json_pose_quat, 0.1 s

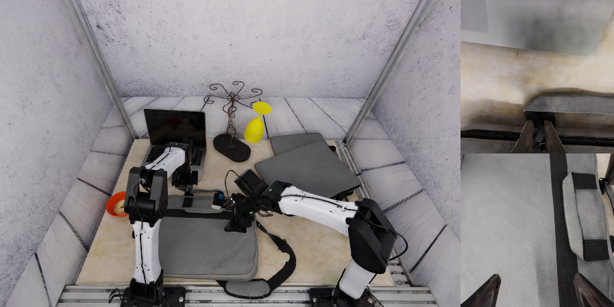R 230 65 128, 1 60 -80, 100 -7 -4, 75. L 403 243 42, -1 1 -100, 6 -100 -1, 10. Camera -128 63 876, 66 0 -75, 0 -100 1
{"right": {"position": [0.230, 0.065, 0.128], "rotation": [0.232, -0.698, -0.642, -0.218], "gripper": 0.075}, "left": {"position": [0.403, 0.243, 0.042], "rotation": [0.005, -0.999, -0.032, 0.007], "gripper": 0.010}}

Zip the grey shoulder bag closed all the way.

{"right": {"position": [0.199, 0.057, 0.136], "rotation": [0.211, -0.729, -0.602, -0.247], "gripper": 0.080}, "left": {"position": [0.405, 0.245, 0.043], "rotation": [0.005, -0.999, -0.032, 0.006], "gripper": 0.000}}
